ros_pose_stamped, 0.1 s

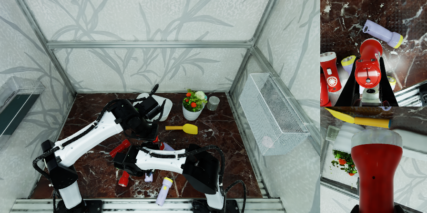R 250 -40 168, 82 -36 -43, 28 93 -24, 32. L 234 -22 248, 17 -27 -95, -26 -94 22, 20. Camera -119 -62 880, 64 0 -77, 0 -100 -1
right_pose: {position: {x: 0.2502, y: -0.0399, z: 0.1683}, orientation: {x: 0.061, y: 0.845, z: -0.178, w: 0.501}}
right_gripper: {position: 0.0316}
left_pose: {position: {x: 0.2344, y: -0.0216, z: 0.2481}, orientation: {x: 0.980, y: -0.120, z: 0.102, w: 0.124}}
left_gripper: {position: 0.0200}

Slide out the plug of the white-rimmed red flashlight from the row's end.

right_gripper: {position: 0.0000}
left_pose: {position: {x: 0.2294, y: -0.0222, z: 0.2375}, orientation: {x: 0.980, y: -0.125, z: 0.099, w: 0.120}}
left_gripper: {position: 0.0194}
